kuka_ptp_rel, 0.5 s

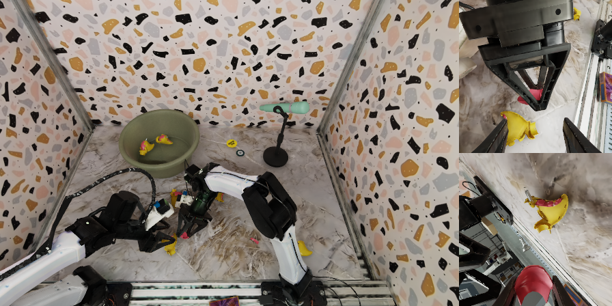R joints 46 119 86 -64 -52 16, 162 47 91, -61 50 -62, 18 -68 -72, 36. L joints -34 52 30 -28 31 12, 150 93 118, 16 -73 -66, -88 -42 25, 57. Camera -161 -72 876, 65 -4 -76, -2 -100 3

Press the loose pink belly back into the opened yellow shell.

R: PTP_REL {A1 -0.02, A2 0.27, A3 0.09, A4 0.06, A5 -0.26, A6 -0.15}
R: GRIP(0.0)
L: PTP_REL {A1 -1.35, A2 0.86, A3 -6.96, A4 15.76, A5 -0.54, A6 -5.40}
L: GRIP(56.8)
